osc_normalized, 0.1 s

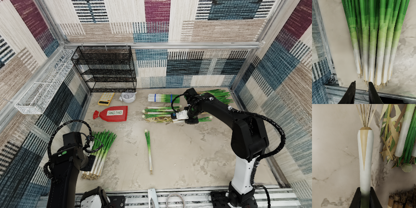R 398 -145 78, 15 13 -98, 99 4 16, 13. L 162 394 109, 19 25 -95, -12 -95 -28, 21. Camera -45 51 798, 63 -1 -78, -4 -100 -1

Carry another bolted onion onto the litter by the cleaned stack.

[0.043, 0.166, -0.011, -0.001, -0.060, -0.005, 0.79, 0.000, 0.000, 0.000, 0.000, 0.000, 0.000, 0.53]
